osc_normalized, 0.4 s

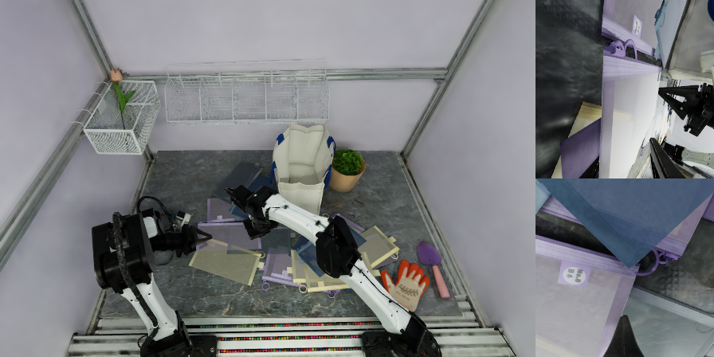R 354 81 20, 12 0 -99, 40 -92 5, 0. L 317 271 41, 27 -79 -55, 20 -51 83, 37. Camera -109 70 900, 63 -2 -78, -2 -100 0

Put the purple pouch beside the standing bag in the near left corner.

[0.001, -0.001, 0.011, 0.000, 0.000, 0.000, 1.00, 0.004, -0.016, 0.089, -0.084, -0.029, -0.009, 0.60]
